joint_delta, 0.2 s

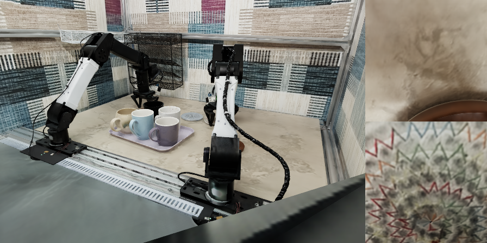R joints 18 141 124 -70 -1 -34, 461 -151 15, 2 3 -100, 78 -62 0, 93. L joints -6 131 108 -62 0 3, 459 254 23, 6 -1 -100, -16 -99 0, 93. Camera -446 -425 395, 82 42 -38, 46 -89 0

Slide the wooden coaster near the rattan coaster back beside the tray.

R499507512500493505500 L498511498493496503500
